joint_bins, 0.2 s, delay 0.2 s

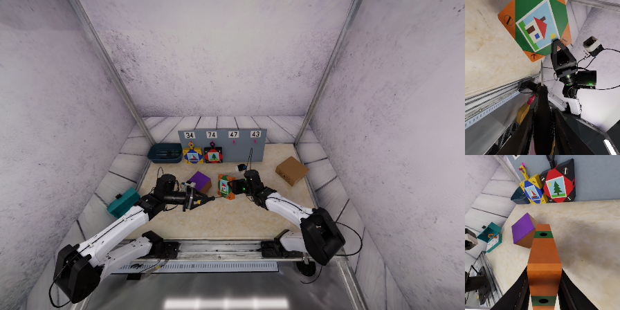R joints 34 73 37 3 -16 27, 291 -61 161, 54 66 -52, 43 -75 -50, 30. L joints -28 53 35 -17 50 -82, 173 69 216, 11 -92 -38, 39 -31 87, 25. Camera -142 -67 893, 66 0 -75, 0 -100 0

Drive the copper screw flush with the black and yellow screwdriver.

128 128 128 128 128 128 0 128 127 128 128 128 128 0
